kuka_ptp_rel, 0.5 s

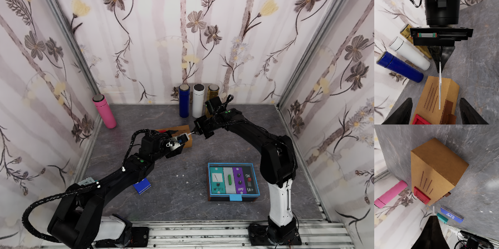R joints 28 120 102 -39 -28 87, 426 14 147, 19 64 -74, -71 -43 -56, 1. L joints -25 78 41 15 14 42, 355 83 192, 70 -62 -36, -69 -45 -56, 63. Camera -116 62 882, 62 -2 -78, -1 -100 1

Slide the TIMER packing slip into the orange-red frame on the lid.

R: PTP_REL {A1 2.29, A2 -2.57, A3 -11.28, A4 27.64, A5 7.30, A6 -18.30}
R: GRIP(0.0)
L: PTP_REL {A1 5.88, A2 11.75, A3 23.49, A4 -30.51, A5 5.84, A6 -16.76}
L: GRIP(73.9)
